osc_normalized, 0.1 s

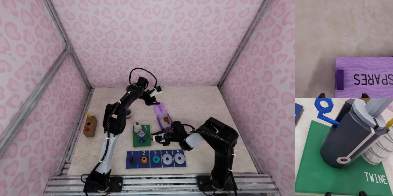R 257 26 42, 18 90 -39, 88 3 48, 29. L 507 4 102, 17 -67 -73, -97 -26 2, 39. Camera -115 61 884, 64 0 -77, -1 -100 -1

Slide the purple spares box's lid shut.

[0.000, 0.000, 0.000, 0.000, 0.000, 0.000, 0.35, 0.000, 0.000, 0.000, 0.005, 0.001, -0.001, 0.14]
